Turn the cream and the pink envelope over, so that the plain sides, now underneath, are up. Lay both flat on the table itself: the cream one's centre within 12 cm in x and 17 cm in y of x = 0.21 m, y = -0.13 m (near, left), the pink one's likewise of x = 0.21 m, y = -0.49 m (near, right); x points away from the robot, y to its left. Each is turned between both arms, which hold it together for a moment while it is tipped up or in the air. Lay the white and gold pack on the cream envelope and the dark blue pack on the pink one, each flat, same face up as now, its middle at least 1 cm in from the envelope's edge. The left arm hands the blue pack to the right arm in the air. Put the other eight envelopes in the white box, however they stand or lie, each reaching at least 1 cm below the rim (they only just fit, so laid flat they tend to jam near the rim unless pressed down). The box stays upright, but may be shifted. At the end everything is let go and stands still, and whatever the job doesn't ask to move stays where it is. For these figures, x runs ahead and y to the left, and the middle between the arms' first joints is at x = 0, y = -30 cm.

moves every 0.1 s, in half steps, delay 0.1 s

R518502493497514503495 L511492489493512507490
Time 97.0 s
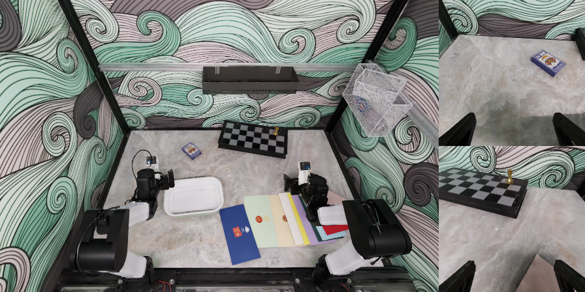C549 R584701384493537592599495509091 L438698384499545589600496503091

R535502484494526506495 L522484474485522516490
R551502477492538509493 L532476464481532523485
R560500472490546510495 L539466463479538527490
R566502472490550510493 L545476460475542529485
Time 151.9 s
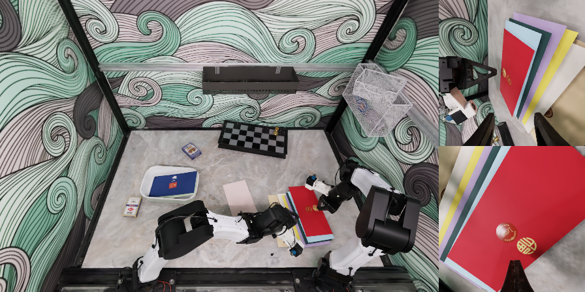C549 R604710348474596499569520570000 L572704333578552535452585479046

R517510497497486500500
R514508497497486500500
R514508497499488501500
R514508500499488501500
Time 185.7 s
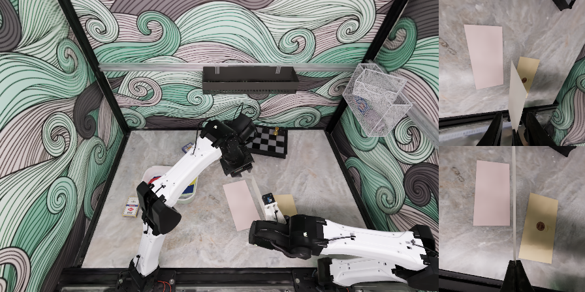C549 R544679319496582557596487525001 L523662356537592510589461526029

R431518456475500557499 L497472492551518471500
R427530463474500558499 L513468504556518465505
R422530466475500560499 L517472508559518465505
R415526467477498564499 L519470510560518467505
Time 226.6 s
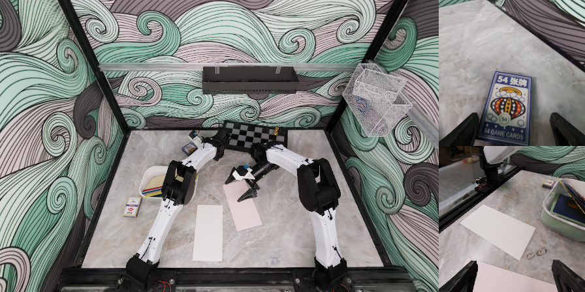C549 R513691355422541454449500586086 L470714428438556555563493578084

L488550478487498516500
L488550478486498514500
L488548478486498514500
L488550478486500514500
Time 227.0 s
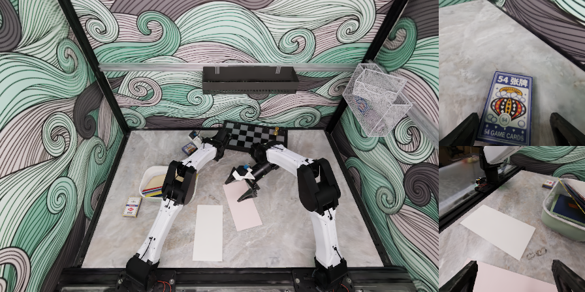C549 R513691355422541454449500586086 L470714428438556554562494578084

L491544480487500513500
L493526485490500510500
L494508492496500504500
L496508493
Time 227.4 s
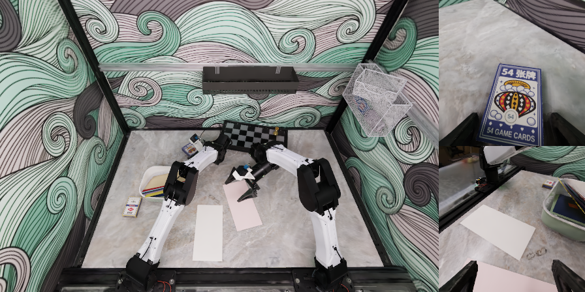C549 R513691355422541454449500586086 L469719426435554553562499578084

L494508494
L499508496
L499506496
L500506497
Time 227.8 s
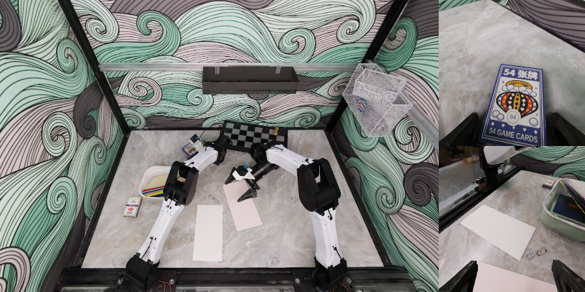C549 R513691355422541454449500586086 L469719426434553552562501578084

L500506497
L503506497
L503506497
L503506497
L501504496
L501504496
L501504496
L501504499
L501504499
L501504499
L503504497
L501504499
L501504499
L501504499
L503504497
L501504499497500500466
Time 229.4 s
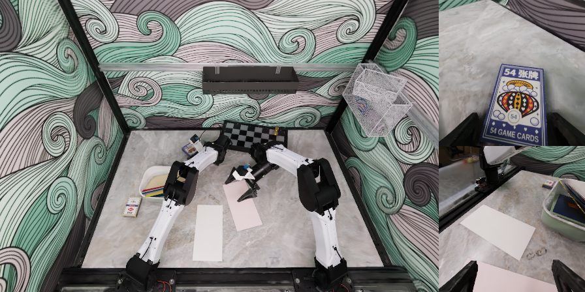C549 R513691355422541454449500586086 L469719425434554552562501578084

L501504499497500500466
L500504500499500501482
L499504501499500501487
L499504501499500501487
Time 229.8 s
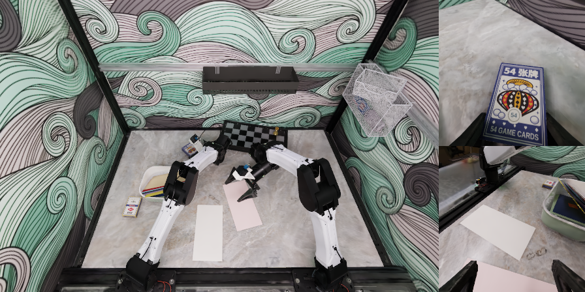C549 R513691355422541454449500586086 L469719425434555552562501578064

L499502501500500503487
hold
L499504501
L497458500501514501490
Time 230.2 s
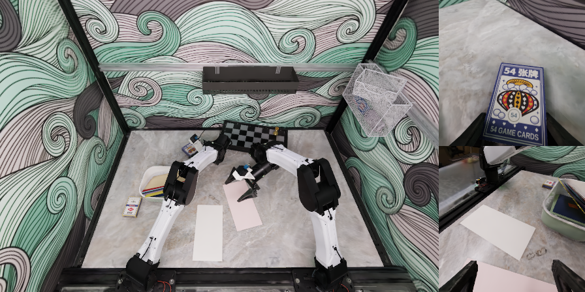C549 R513691355422541454449500586086 L469719425435555552562501578064

L499414496501530501490
L500374483501546501490
L505334483506554500490
L507342510518540498490
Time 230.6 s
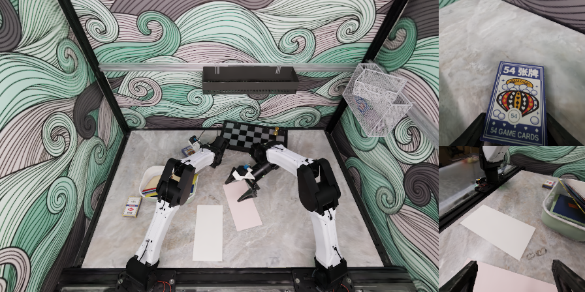C549 R513691355422541454449500586086 L468717418443562554573510567064

L508354535531522497490
L502330538541522495490
L493348527538514498490
L489348528541506498490
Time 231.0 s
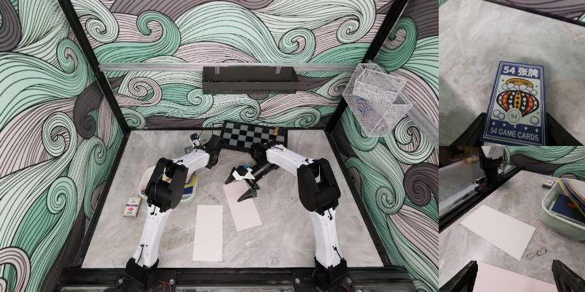C549 R513691355422541454449500586086 L470712413456568558586514549064

L492348545547496495490
L491324530545508494490
L488334524542508497490
L485334527544504495490
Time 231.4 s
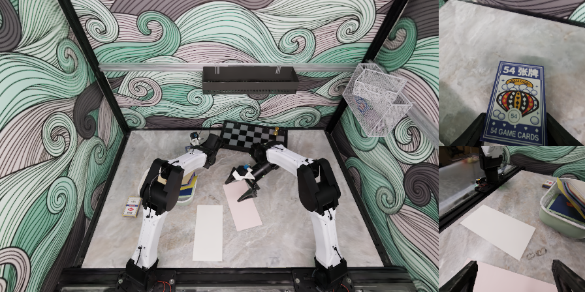C549 R513691355422541454449500586086 L471708413460569560589513544064

L488346541549496495490
L489330520545508494490
L487344516541506495490
L488342519544502495490
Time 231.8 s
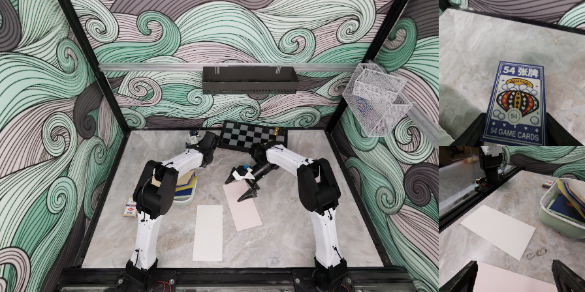C549 R513691355422541454449500586086 L471702411465569563592511538064

L489350534548496494490
L487332513545508494490
L486342512542506494490
L485342519544502495490
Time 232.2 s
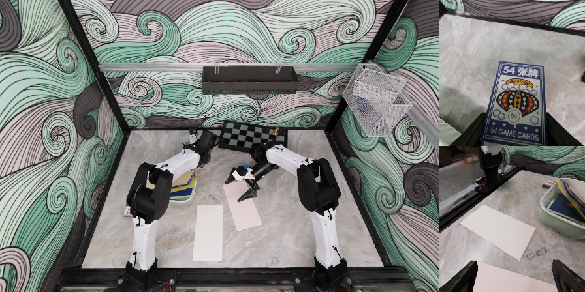C549 R513691355422541453449500586086 L471697408472570565595511530064

L486350534548494494490
L492344500544508492490
L492350500542506494490
L489348506544502492490
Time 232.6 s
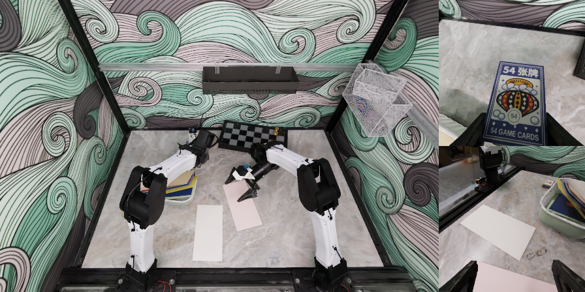C549 R513691355422541453449500586086 L471693405477571566597510524064

L490354527548496491490
L494346497545508491490
L493354499544508492490
L490352504545502494490
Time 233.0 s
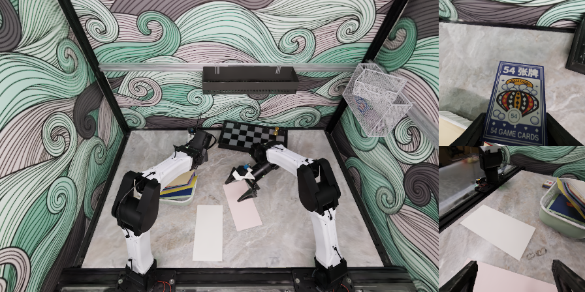C549 R513691355422541453449500586086 L471689401482571568598508517064

L492356526548496491490
L496368501544504492490
L502366475542514491490
L506356453544520489490
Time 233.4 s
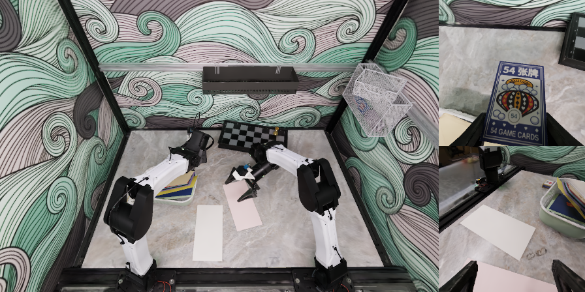C549 R513691355422541453449500586086 L472686398486571569599507513064

L505350477548512488490
L512358476548516488490
L518374464544520489490
L518386445539524491490
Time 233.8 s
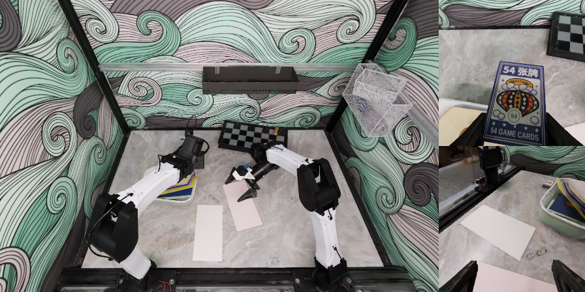C549 R513691355422541453449500586086 L473680387497571571600504500064

L522376440541528490490
L520372442544528487490
L519380440541528487490
L520388439539528488490
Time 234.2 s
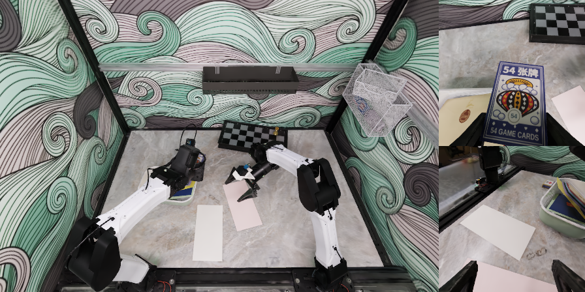C549 R513691355422541453449500586086 L476676373512570571598501482064

L522394437537528488490
L520396436537528488490
L520400436535528487490
L519402435537528485490
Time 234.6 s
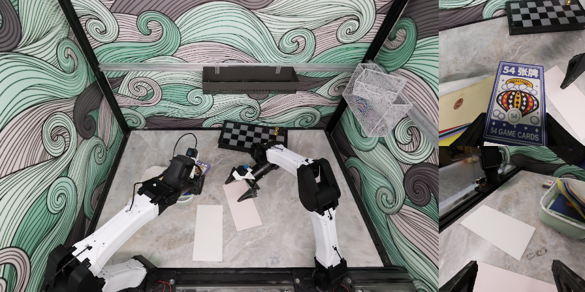C549 R513691355422541453449500586086 L479672359526569567593499464064

L519406435534528485490
L522426437534528485490
L526444442534528485490
L528460449532528484490
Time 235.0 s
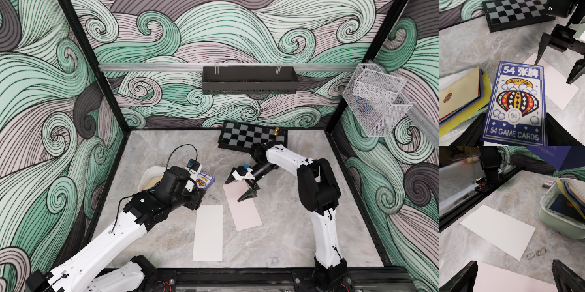C549 R513691355422541453449500586086 L482670347537569562587498450064

L528478474532528481490
L530488501534526480490
L534494519536528477490
L539488538541528473490
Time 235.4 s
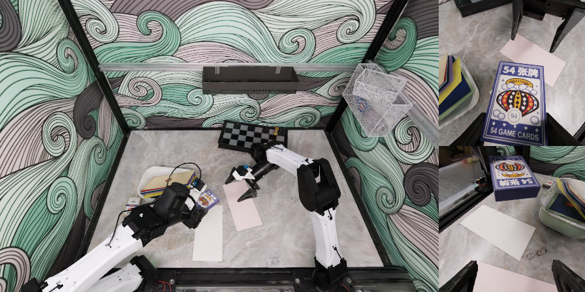C549 R513691355422541453449500586086 L484685335547574548575495434064

L543482550543530470490
L547474557546530470490
L545450555549524470490
L543440556551522471490
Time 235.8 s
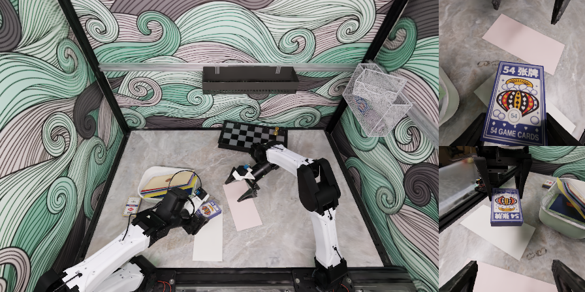C549 R513691355422541453449500586086 L486698335556574538565489425064

L540434559551520471490
L536440560548516474490
L530444555548514477490
L530438552548512477490
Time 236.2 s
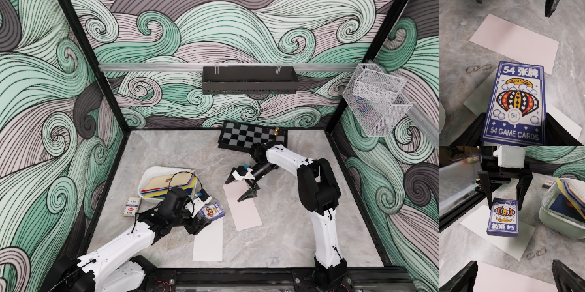C549 R513691355422541453449500586086 L488702336562571534558487420064

L529434553546508478490
L525432555546506478490
L523434553545506480490
L521438553544504481490
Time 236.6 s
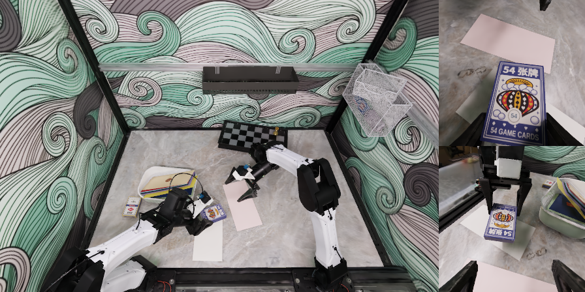C549 R513691355422541453449500586086 L490705336566569531553487416064

L522438552544504481490
L521434551542502482490
L519428552542500482490
L516424552542498482490
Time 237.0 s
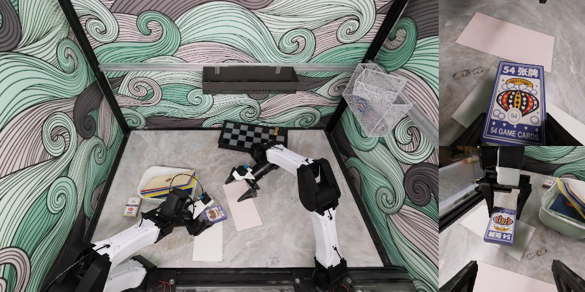C549 R513691355422541453449500586086 L491707336567568529550487415064

L516424552542498482490
L515424551542498482490
L515426551541498484490
L516428546538498484490
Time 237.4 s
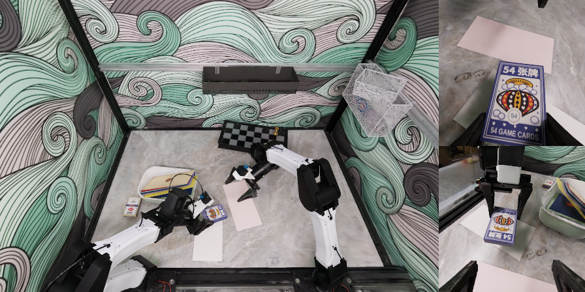C549 R513691355422541453449500586086 L491705338568566531550489414064

L515438539534498485490
L512452534525498488490
L509466528518496493490
L506478520513498496490
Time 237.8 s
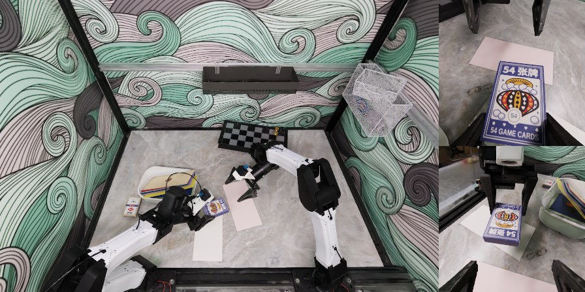C549 R513691355422541453449500586086 L492699341571559538550496413064

L504484515508498497490
L504488510506498497490
L502492507
L501496504
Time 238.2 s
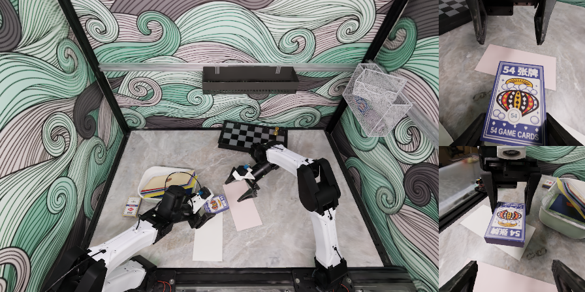C549 R513691355422541453449500586086 L493698343572556540550498413064

hold
hold
hold
R483506478500510503500
R465512452501520504500
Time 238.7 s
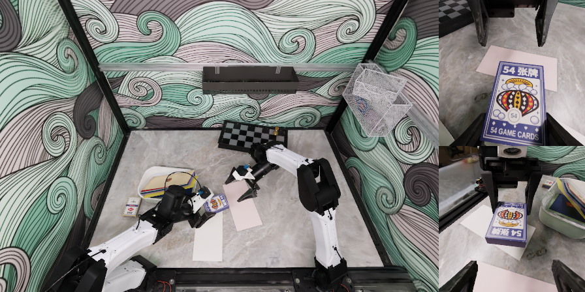C549 R513692355421541454450501586086 L493697343572556541550499414064

R460506452504522504500
R436486480516516510500
R421484512520512514500
R435488512517506514500 L503498497
